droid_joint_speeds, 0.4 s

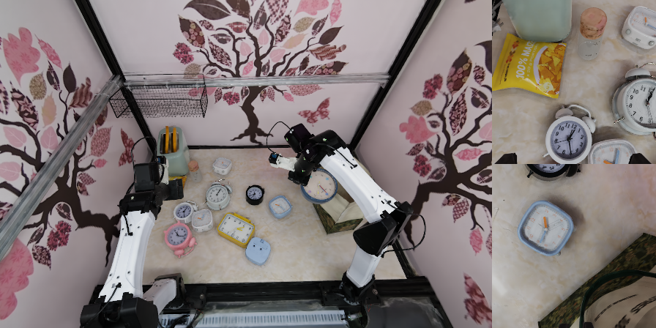R joints 30 104 117 -87 5 -35, 332 -127 269, 27 6 -96, 87 -44 22, 10. L joints 7 65 63 -45 2 2, 317 332 250, 69 4 -72, 6 -100 0, 70. Camera -116 60 891, 64 -1 -77, -2 -100 -1

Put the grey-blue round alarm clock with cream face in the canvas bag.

[-0.33, 0.03, 0.14, -0.02, -0.03, -0.10, 1.00, 0.00, 0.00, 0.00, 0.00, 0.00, 0.00, 0.22]
